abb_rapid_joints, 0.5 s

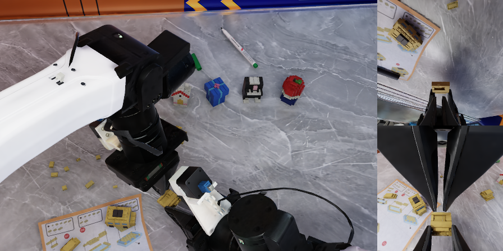R joints 56 91 27 38 5 3, 238 18 86, 58 70 -42, 77 -64 0, 26. L joints -38 112 96 -75 17 -85, 260 46 115, -19 -20 -96, 75 -66 -1, 8. Camera -13 17 703, 54 -2 -84, -1 -100 2
T_ROB_R: MoveAbsJ [55.9,90.7,26.6,38.4,4.7,2.6], vmax, fine, tool0;
T_ROB_R: g_MoveTo 25.6;
T_ROB_L: MoveAbsJ [-38.0,112.3,96.2,-75.5,16.6,-85.5], vmax, fine, tool0;
T_ROB_L: g_MoveTo 7.7;

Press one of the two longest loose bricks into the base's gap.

T_ROB_R: g_MoveTo 0.0;
T_ROB_L: MoveAbsJ [-29.4,113.3,92.7,-75.0,14.4,-74.8], vmax, fine, tool0;
T_ROB_L: g_MoveTo 17.9;
